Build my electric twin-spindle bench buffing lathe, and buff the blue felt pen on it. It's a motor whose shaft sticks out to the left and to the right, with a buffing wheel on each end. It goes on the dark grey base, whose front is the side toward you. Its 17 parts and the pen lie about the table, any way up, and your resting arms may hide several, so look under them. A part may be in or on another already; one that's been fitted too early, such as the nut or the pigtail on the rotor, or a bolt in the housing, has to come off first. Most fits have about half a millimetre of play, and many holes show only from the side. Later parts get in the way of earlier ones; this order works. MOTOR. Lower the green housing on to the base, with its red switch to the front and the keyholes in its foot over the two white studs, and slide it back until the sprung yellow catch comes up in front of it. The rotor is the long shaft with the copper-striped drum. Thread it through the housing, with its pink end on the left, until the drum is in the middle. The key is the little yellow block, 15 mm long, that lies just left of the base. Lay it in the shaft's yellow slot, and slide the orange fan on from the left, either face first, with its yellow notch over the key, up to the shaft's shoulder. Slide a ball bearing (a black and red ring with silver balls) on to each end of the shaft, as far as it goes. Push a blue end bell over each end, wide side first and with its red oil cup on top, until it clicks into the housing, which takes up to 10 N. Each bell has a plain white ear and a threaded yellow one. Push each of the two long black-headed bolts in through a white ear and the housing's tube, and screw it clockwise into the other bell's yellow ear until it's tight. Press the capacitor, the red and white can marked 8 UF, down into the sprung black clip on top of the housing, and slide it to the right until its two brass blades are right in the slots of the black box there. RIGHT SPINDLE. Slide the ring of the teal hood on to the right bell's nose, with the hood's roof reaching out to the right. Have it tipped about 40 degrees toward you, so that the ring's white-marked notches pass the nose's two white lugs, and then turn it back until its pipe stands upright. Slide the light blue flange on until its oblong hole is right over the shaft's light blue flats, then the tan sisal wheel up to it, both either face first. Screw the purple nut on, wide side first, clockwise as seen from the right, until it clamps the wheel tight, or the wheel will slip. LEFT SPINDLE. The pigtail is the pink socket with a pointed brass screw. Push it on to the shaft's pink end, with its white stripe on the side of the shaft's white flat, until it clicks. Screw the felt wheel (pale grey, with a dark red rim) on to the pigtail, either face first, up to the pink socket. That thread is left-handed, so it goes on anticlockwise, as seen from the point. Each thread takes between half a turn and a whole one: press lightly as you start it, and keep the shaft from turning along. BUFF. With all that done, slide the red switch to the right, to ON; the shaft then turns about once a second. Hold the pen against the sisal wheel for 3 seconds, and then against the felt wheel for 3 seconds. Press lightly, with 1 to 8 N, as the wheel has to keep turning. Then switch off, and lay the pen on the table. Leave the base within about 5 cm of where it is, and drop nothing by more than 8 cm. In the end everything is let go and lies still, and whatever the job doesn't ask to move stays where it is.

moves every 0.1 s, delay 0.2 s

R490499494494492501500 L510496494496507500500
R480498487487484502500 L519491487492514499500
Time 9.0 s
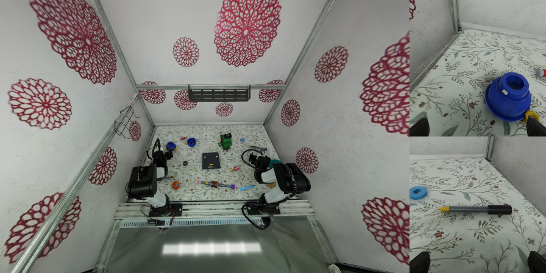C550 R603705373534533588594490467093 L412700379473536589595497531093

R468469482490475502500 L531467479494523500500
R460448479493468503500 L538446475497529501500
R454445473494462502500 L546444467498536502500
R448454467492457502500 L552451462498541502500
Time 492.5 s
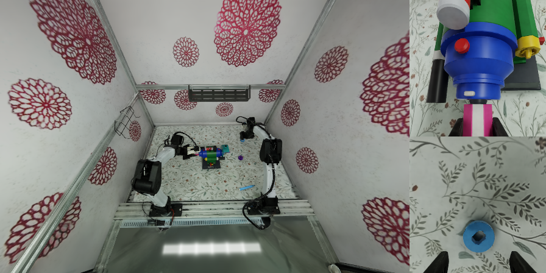C550 R584714420495594535599500516058 L479696368569568527507530405026

R499517500
R499510499
R499509497
R499510496
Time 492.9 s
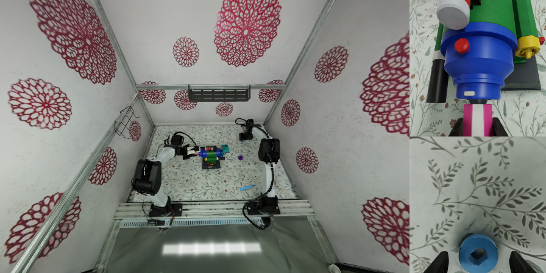C550 R584718422494593535599500516058 L479696368569568527507530405026

R499510495
R499510495
R499510495
R499509495
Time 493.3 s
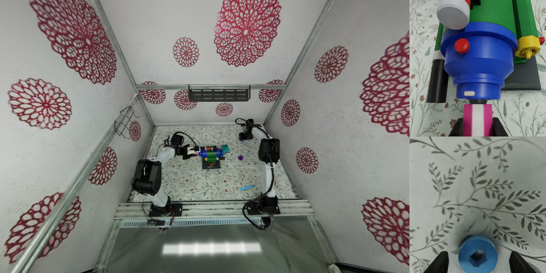C550 R584718422494593535599500516058 L479696368569568527507530405026

R500506496
R499503498
hold
hold
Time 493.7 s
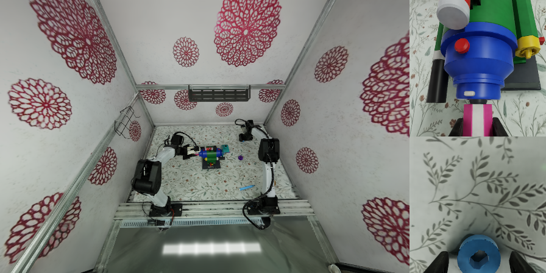C550 R584720421494594533599500516058 L479696368569568527507530405026

hold
R500500500500500500460
R499499500500500500460
R499499500500500500461
R500499500500500500462
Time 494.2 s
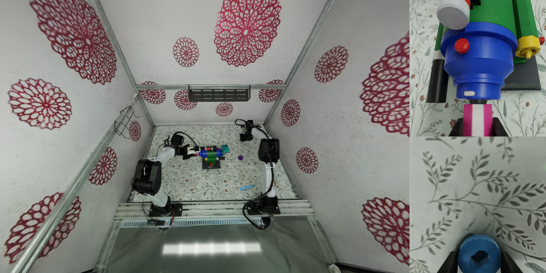C550 R584720421494594533599500516039 L479696368569568527507530405026

R500499500500500500462
R500500500500500500462
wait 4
R499488499500497500490
R498477498500494500490
R497473494501487499490
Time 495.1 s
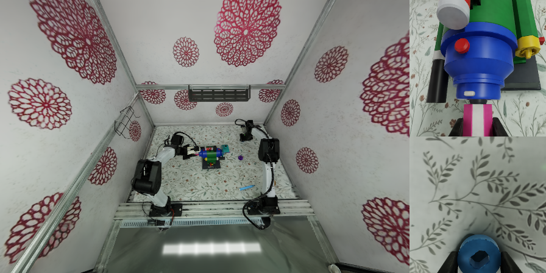C550 R584720421494594533599500516039 L479696368569568527507530405026

R497471490502482499490
R496475478502474499490
R495475468502468499490
R493472462504462500490
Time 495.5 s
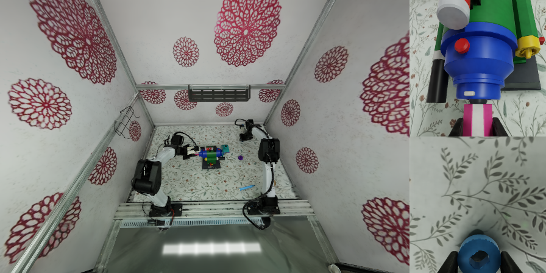C550 R582719418490595530595500531039 L479696368569568527507530405026

R494469463505459500490
R495471463506459500490
R495475462505458500490
R494478460504461501490
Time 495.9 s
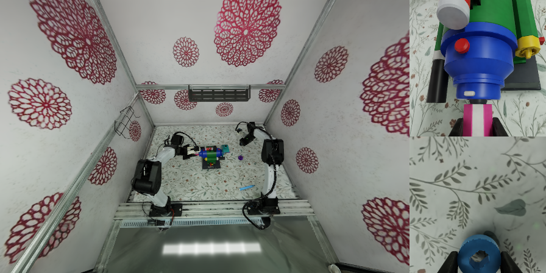C550 R579717406480595524577501564039 L479696368569568527507530405026

R495480461503464501490
R496484468502471501490
R498487475502477501490
R499498480501485502490
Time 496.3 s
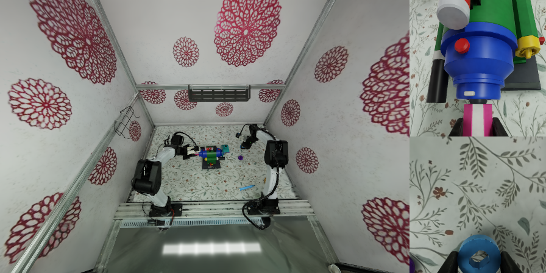C550 R577715396472595516549500587039 L479696368569568527507530405026

R500508481499491502490
R501503486500496502490
R502494495502498502490
R502488499503499502490
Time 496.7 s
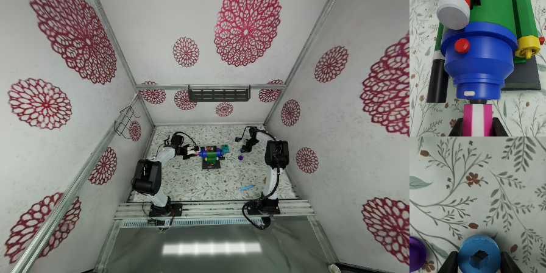C550 R576720391470595510537502593039 L479696368569568527507530405026

R502487499
R503487498
R503487497
R502488497
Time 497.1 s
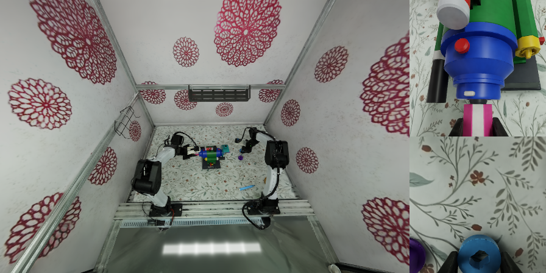C550 R576720391470595511536501593039 L479696368569568527507530405026

R501490497
R499495497
R499500496
R500503496
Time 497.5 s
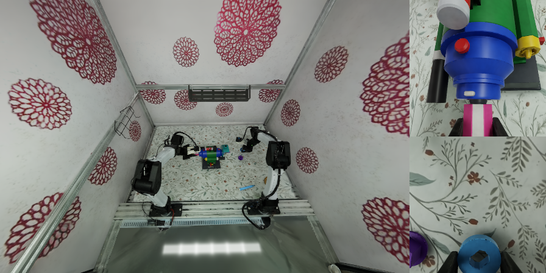C550 R576716392468594514536499593039 L479696368569568527507530405026

R500502497
R500502498
hold
hold
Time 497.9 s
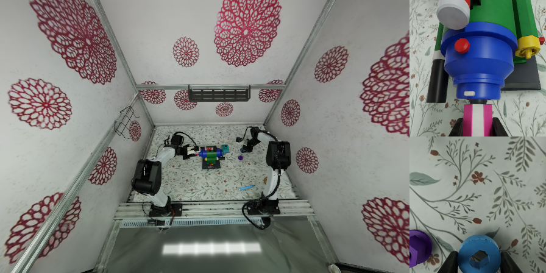C550 R576717391468594512537500593039 L479696368569568527507530405026

hold
R500504501
R501506502
R501508502
R500510502
R500513502
R500514502
R501512504
R501509504
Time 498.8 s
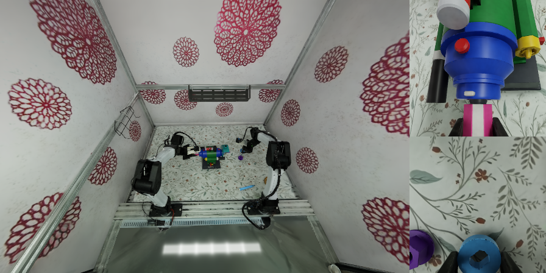C550 R576718389468594511537501593039 L479696368569568527507530405026

R501507505
R501507505
R501508504
R501507504
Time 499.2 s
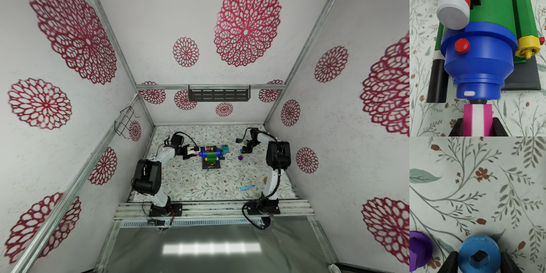C550 R576719390468594512536501593039 L479696368569568527507530405026

R501507503
R500508502
R500506501
R500504500
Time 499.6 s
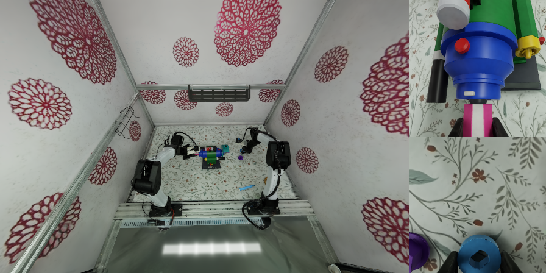C550 R576720390468594513536500593039 L479696368569568527507530405026

R500501500
hold
R500501500500500500520
R500501500500500500520
R500501500500500500518
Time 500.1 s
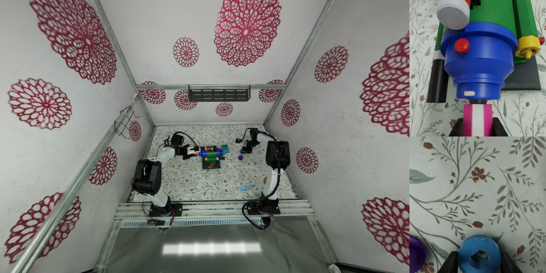C550 R576720391468594512537500593039 L479696368569568527507530405026

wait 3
R500500498
R500500497498500500500
R503494495498500499500
R507487494498500498500
R510480493497500494500
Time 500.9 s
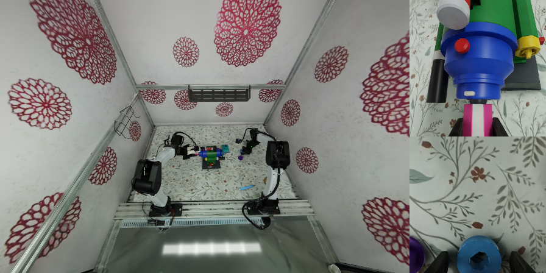C550 R576721390468594512537500593057 L479696368569568527507530405026

R512473495497500490500
R511472497496498482500
R508474496494496476500
R501476495491494469500
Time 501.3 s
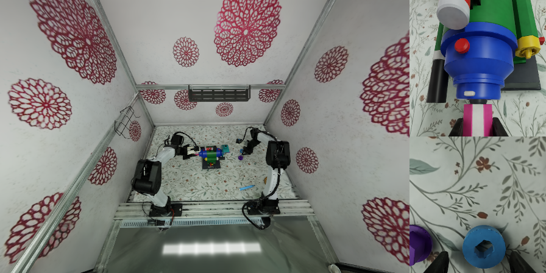C550 R579718389474596508537502593057 L479696368569568527507530405026

R495480494488492465500
R493486494487492464500
R495490492486493464500
R499491492488495470500
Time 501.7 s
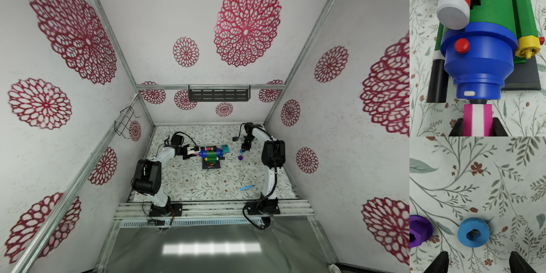C550 R575711393501600503527497596057 L479696368569568527507530405026

R500489493490496475500
R505490490493499483500
R509490490495500488500
R510491489496501492500
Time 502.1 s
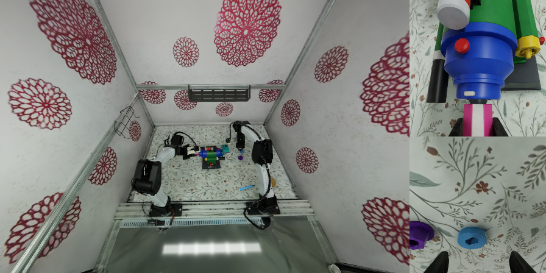C550 R570711394522598497520499598057 L479696368569568527507530405026

R508492493498500493500
R506492496499500494500
R506492497499500495500
R503493497499500496500
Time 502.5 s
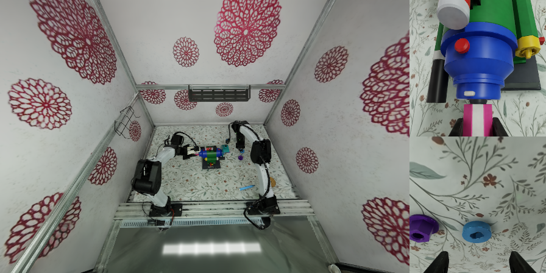C550 R572710392526596494520500598057 L479696368569568527507530405026

R502496498
R500500497
R499502499
R499502500
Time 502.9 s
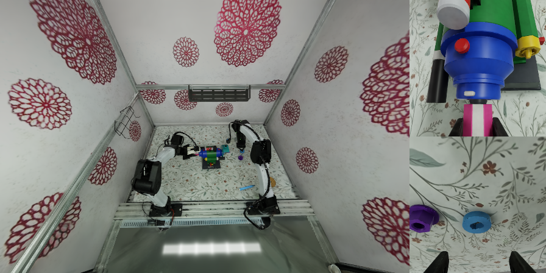C550 R573708391529595494521500598057 L479696368569568527507530405026

R499502500
hold
hold
hold
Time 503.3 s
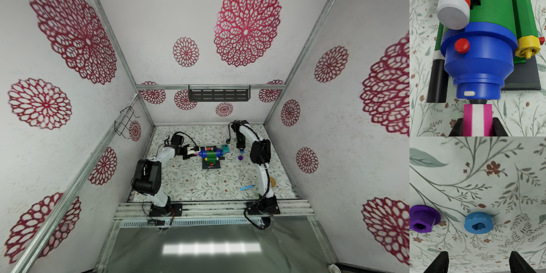C550 R573709391529595493520501598057 L479696368569568527507530405026

R503510503502501501500
R507521505503503501500
R510529502502503501500
R511529502502503501500
R510521503503502502500
R510515504503502502500
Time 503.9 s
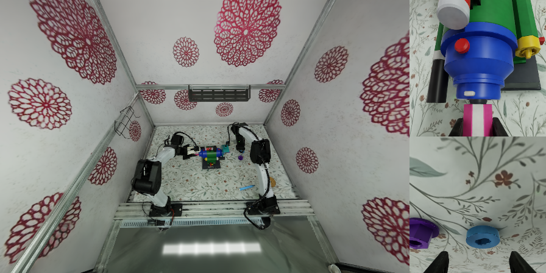C550 R574717389530595491521503598057 L479696368569568527507530405026

R507508505503501502500
R505502505503501501500
R503500504
R503499502
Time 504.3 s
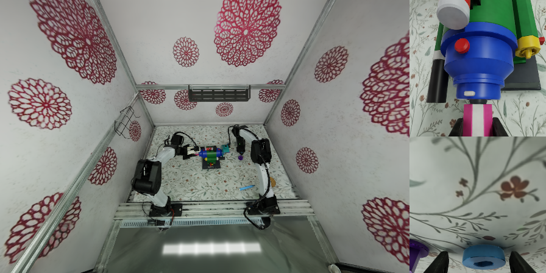C550 R576721390530595491523502597057 L479696368569568527507530405026

R503499501
R503499501
R503499501
R503498501
R502498501
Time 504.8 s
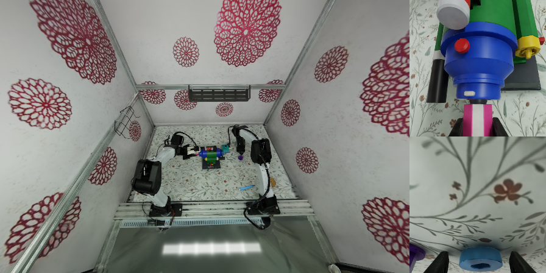C550 R576721390529595492523501597057 L479696368569568527507530405026

R502498501
R502498500
R501498500
R500498500
R499498500
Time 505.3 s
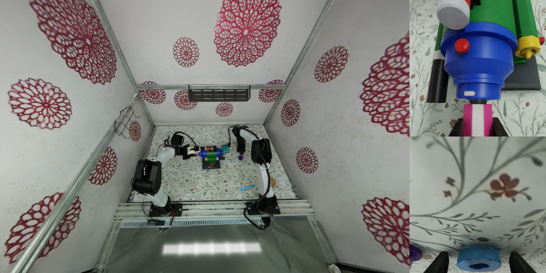C550 R576721391529595492523501597057 L479696368569568527507530405026

R499498500
R498498500
R498498499
R498498499500499501460
R498498499500499501460
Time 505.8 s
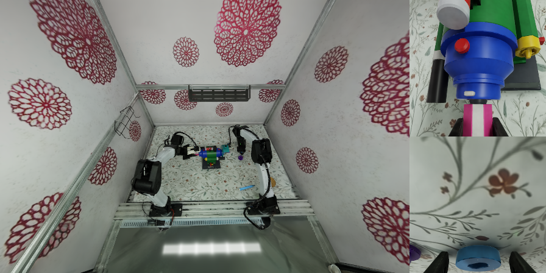C550 R577721391529595492523501597057 L479696368569568527507530405026

R498498499500500501461
R499498500501500500462
R499498500501500500462
R499498500
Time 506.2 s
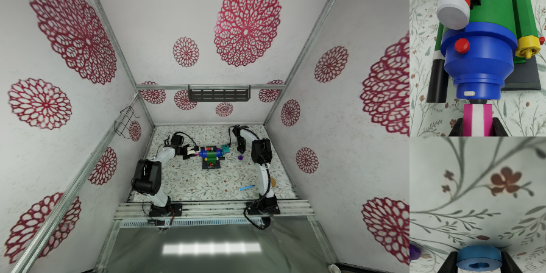C550 R577721390529595492523501597039 L479696368569568527507530405026

R499498502
R500499502
hold
hold
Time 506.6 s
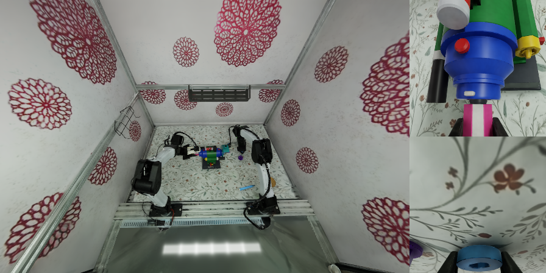C550 R577721390529595493523500597039 L479696368569568527507530405026

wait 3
R498488502501499503490
R496476503502497506490
R493470503505495513490
R492468503508493519490
R495469498512491526490
R497474496515489530490
